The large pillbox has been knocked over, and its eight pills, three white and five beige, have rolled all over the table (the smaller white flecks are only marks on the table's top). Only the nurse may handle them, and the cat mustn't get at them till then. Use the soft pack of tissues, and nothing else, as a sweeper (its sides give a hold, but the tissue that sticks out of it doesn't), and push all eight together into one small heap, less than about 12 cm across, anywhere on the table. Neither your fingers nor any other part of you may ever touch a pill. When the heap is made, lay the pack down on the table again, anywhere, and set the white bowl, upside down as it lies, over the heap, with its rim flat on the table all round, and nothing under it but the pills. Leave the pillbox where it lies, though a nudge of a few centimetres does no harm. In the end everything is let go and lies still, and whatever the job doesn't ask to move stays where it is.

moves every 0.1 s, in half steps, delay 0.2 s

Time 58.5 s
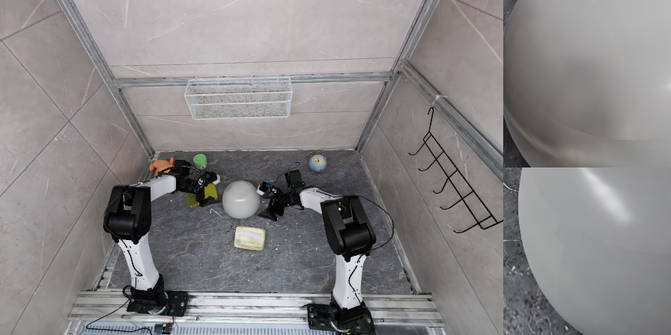C549 R499703367421559514526511596094 L458699387579557522517515403095

R552504547512514491500 L468546456464496502500
R551502551515516490500 L468544463467496501500
R552502554515516490500 L469542466467496501500
R547502551515516490500 L473540468469496501500
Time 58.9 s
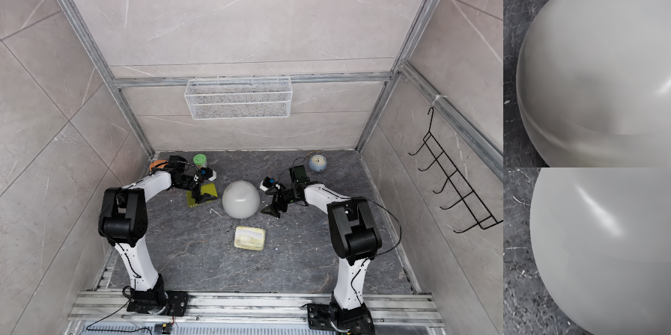C549 R501698367420559514525511596094 L456694386579557521516515402095

R536502545512512491500 L480538472472496500500
R517502531511508493500 L492532474477498500500
R504502516506504497500 L499522478483500502500
R501508505 L500512484490500501500
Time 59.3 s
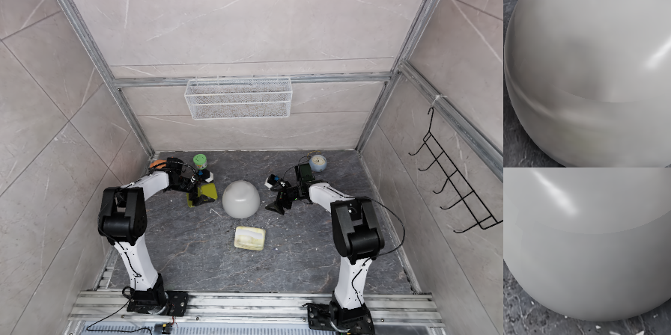C549 R506698373423560521531506595094 L453697384579559518517507402095

R500508500 L501506491
R499510495 L500504496
R499510495
R500510493
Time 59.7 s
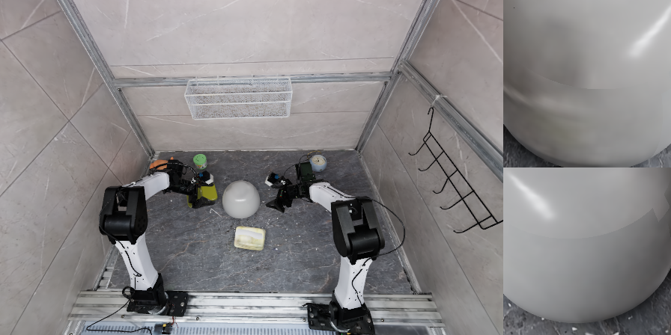C549 R507698375424560525532502595094 L453699382579560515517502402095

R500508493
R500506493
R500506493
R501506494
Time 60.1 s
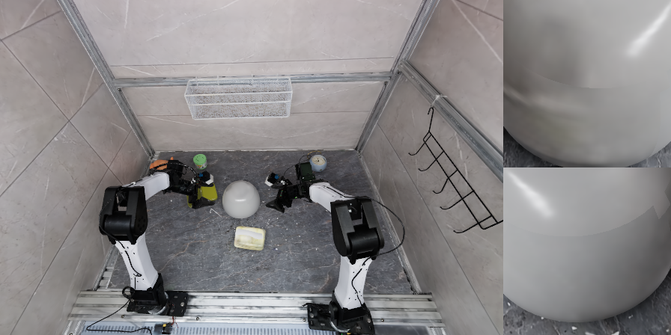C549 R507698375424560524532502595094 L453699382579560515517502402095

R500504496
hold
hold
hold
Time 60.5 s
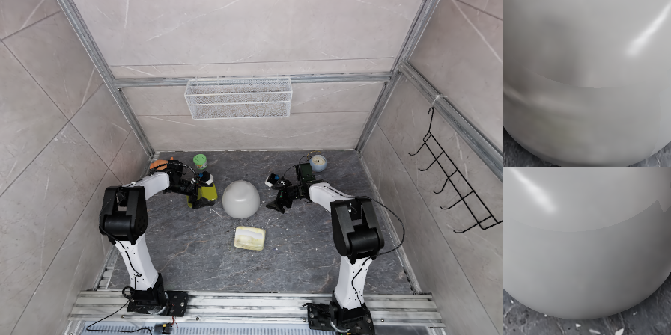C549 R507699374424560524532503595094 L453700382579560515517501402095

hold
hold
hold
hold
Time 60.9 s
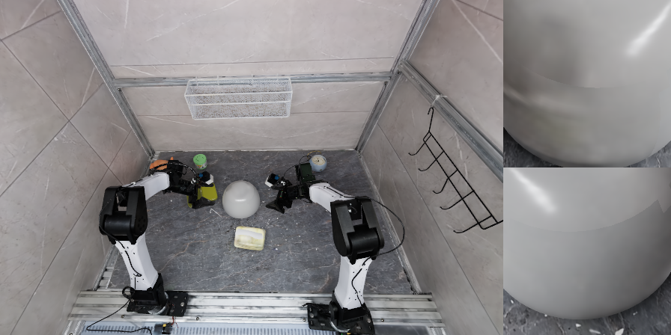C549 R507699374424560524532503595094 L453700382579560515517501402095

hold
hold
hold
hold
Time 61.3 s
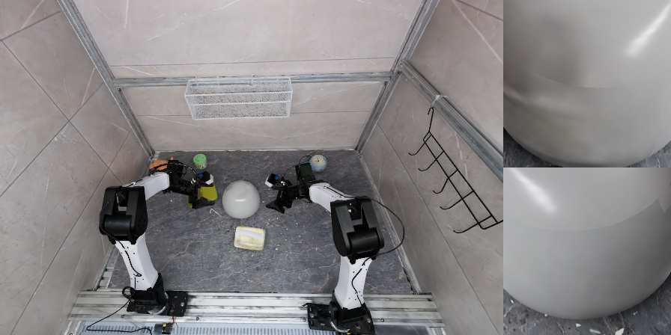C549 R507699374424560524532503595094 L453700382579560515517501402095

hold
hold
hold
hold
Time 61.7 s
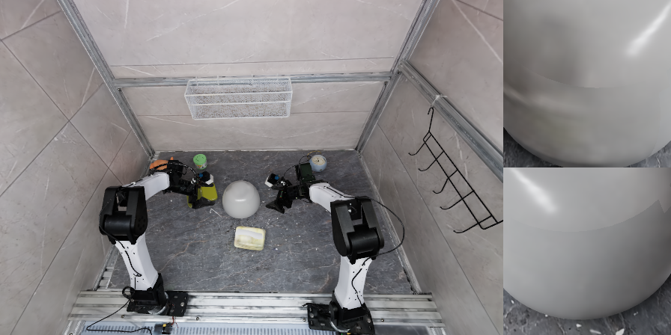C549 R507699374424560524532503595094 L453700382579560515517501402095

done
